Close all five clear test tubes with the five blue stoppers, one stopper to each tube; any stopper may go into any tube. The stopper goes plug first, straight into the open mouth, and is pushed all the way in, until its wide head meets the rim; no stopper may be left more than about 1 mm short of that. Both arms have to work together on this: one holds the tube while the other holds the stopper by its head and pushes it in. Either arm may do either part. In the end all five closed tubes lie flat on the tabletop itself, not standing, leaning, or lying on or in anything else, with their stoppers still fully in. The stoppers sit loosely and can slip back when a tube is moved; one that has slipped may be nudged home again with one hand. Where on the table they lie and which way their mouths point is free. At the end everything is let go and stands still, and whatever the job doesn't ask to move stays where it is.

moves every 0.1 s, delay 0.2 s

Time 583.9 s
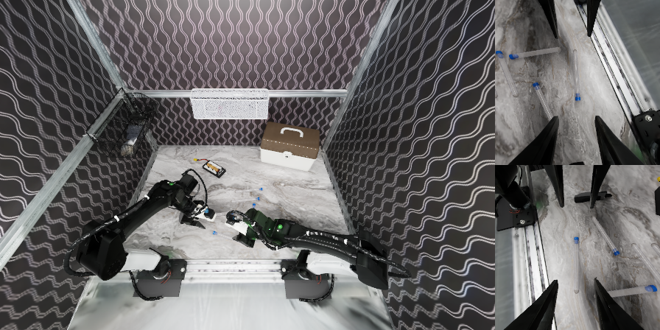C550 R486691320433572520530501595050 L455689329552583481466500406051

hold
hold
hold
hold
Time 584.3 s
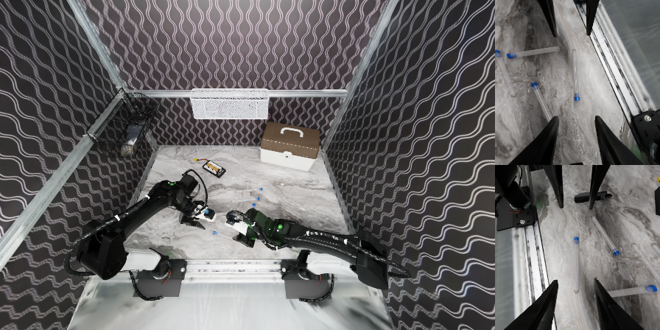C550 R486691320433572520530501595050 L455689329552583480466499406051

hold
hold
hold
hold
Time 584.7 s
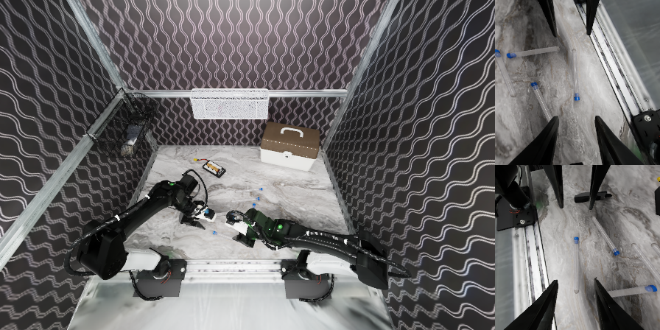C550 R486691320433572520530501595050 L455689329552583480466499406051

hold
hold
hold
hold
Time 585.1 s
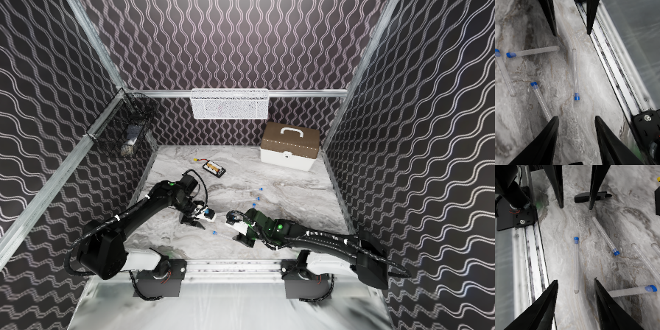C550 R486691320433572520530501595050 L455689329551584481466499406051

done
